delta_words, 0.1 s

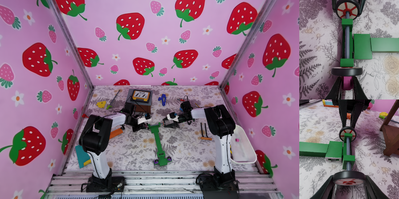R 104 855 489, -93 36 -9, -16 -15 98, 49. L -44 854 462, 63 77 12, 19 0 -98, 17. Camera 885, -1 77 64, 100 1 0

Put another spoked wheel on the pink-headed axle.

R left 4 tipaway 1 close 42 L right 0 close 14
